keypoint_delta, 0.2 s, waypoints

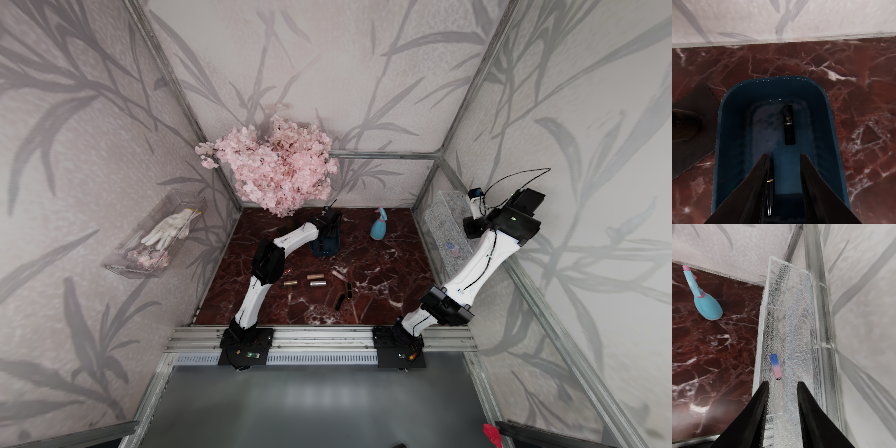R 477 492 413, 25 71 66, 94 -35 3, 32. L -39 796 622, 0 78 63, 100 3 -3, 32. Camera 899, 1 77 64, 100 -2 0

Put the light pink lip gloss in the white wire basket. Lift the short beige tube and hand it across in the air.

R472505502488497503480500511 L478502468496526462489516475
